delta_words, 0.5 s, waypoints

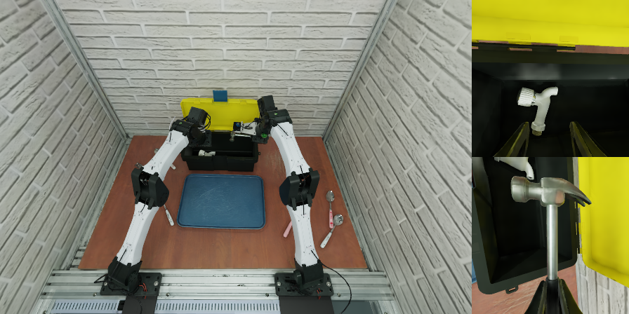R 83 680 666, -28 84 47, 11 -46 88, 14. L -142 749 688, 15 84 51, 99 -15 -4, 41. Camera 895, 1 78 62, 100 -1 0

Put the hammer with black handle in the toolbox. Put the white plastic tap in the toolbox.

R left 4 away 1 tipaway 0 close 14 L left 37 up 60 near 39 tipnear 2 tipleft 1 open 2
